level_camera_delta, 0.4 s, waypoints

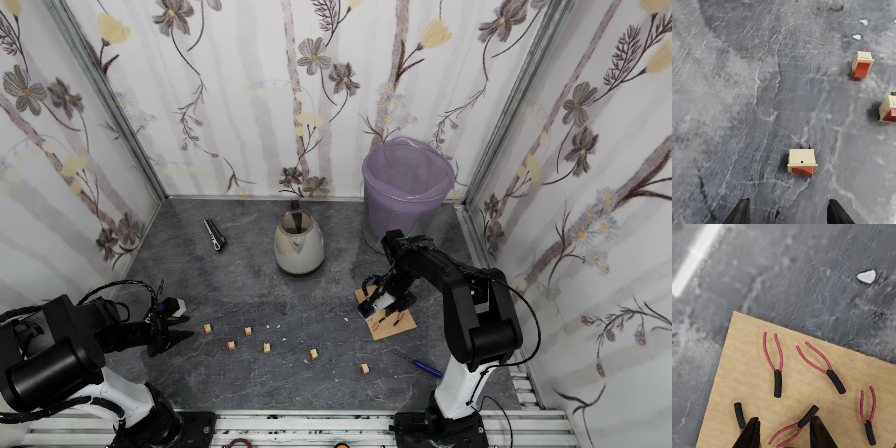R 153 804 391, -16 98 -13, -59 1 81, 27. L -377 815 340, 66 62 42, 50 4 -86, 39. Camera 864, 2 76 65, 100 -2 0

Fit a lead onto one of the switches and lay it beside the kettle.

R500500500500500500499 L508498495498500491501
